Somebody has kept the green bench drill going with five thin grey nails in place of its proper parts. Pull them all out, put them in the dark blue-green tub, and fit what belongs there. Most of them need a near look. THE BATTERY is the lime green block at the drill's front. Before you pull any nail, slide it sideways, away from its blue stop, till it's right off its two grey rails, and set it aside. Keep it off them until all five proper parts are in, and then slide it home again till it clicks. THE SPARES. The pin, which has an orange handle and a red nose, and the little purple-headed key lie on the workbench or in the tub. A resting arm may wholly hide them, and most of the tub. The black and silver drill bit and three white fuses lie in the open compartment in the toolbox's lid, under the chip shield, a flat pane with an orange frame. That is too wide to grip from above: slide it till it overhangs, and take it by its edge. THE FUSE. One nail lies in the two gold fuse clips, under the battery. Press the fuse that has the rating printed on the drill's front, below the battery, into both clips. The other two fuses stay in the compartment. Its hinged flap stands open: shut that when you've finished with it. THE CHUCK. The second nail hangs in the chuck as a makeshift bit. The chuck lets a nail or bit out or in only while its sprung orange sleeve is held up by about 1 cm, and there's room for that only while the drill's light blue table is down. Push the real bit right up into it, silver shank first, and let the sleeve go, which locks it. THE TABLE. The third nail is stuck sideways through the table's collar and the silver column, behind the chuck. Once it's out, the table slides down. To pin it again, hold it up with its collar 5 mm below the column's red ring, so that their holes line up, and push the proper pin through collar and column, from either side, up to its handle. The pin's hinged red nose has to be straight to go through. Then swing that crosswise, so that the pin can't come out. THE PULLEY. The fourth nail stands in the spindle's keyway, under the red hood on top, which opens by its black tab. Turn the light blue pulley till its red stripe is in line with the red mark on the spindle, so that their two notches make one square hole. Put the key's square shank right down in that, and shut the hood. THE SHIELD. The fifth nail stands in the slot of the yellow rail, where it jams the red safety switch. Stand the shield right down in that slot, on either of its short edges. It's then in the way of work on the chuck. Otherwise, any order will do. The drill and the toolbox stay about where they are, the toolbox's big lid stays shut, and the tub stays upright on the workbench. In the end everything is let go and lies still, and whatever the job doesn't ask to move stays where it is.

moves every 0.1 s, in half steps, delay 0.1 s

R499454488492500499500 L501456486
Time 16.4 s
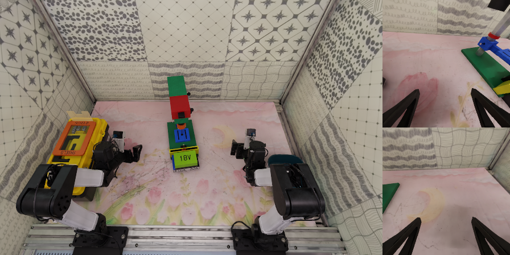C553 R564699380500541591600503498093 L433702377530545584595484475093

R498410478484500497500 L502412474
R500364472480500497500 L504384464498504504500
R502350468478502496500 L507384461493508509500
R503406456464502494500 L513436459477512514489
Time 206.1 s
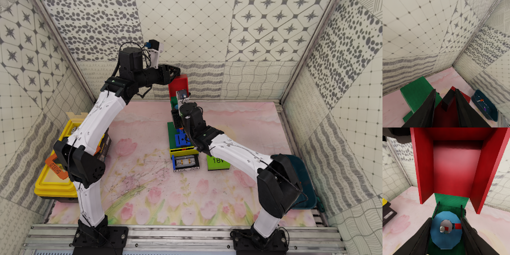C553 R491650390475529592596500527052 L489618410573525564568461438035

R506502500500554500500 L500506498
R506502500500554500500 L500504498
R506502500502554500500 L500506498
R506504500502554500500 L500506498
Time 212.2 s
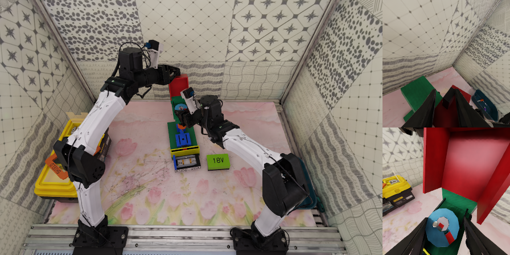C553 R493651391438531572575500566065 L489618410572526564568461438035

R492490497502496502494
R492490497502496502504
R494490496 L502502498
R494490496
R494490496 L502502498
R494490496 L502502498
R494490496
R494490496 L502502498
R494490496 L502502498
R494490496
R494490496 L502502496
R494490496 L502502496
R494490496
R498496498500498500514 L502502498
R500504500500500498506 L502502498
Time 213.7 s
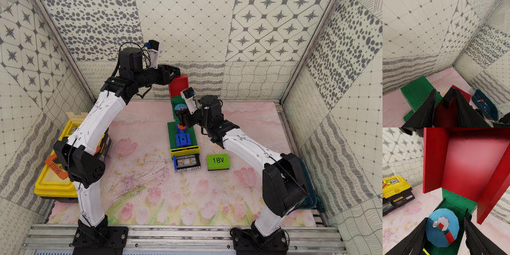C553 R492651390437531571575500566068 L489618410572526564568461438035

R502504502 L502502498
R506506506498506498500 L502502498
R502490500500502500500 L502502496
R498476498500500502500 L502502496
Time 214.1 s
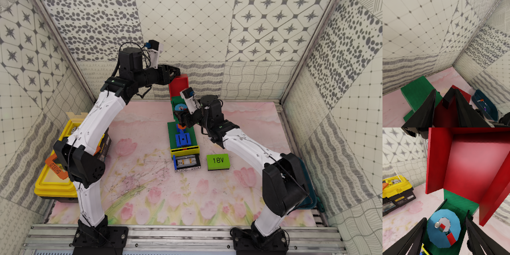C553 R492651390436530571574500567071 L489618410572526564568461438035

R498476498 L502502498
R498476498
R500478498 L502502496
R500480498
R498486498500500502495
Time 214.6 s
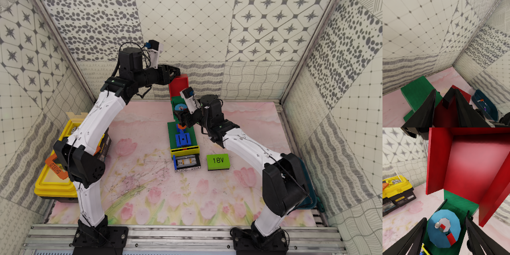C553 R492651390436530570574500567071 L489618410572526564568461438035

R496494498502500502495 L502502498
R496498498 L502502498
R508510505498506498500 L502502496
R515512509498508498500
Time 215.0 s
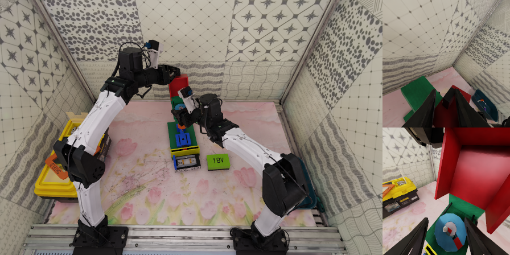C553 R490649389433528568571500570066 L489618410572526564568461438035

R515512507498508498500
R515512509498508498500 L502502498
R515512509498508498494 L502502498
R515512507498508498494
R512512505498506498488 L502502498
R510512503498506496488 L502502498
